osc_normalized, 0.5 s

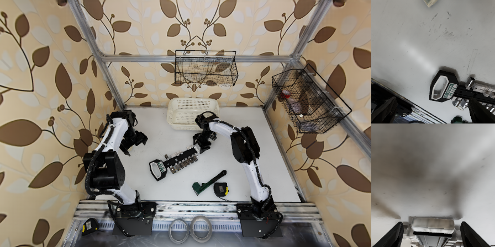R 357 -23 20, -17 30 -94, -86 -51 -1, 69. L 272 324 156, -5 -2 -100, 72 -69 -2, 89. Camera -137 43 890, 62 2 -78, 1 -100 -1

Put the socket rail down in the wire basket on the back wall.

[-0.012, -0.063, 0.216, 0.229, -0.381, -0.019, 0.40, 0.000, 0.000, 0.000, 0.000, 0.000, 0.000, -0.95]
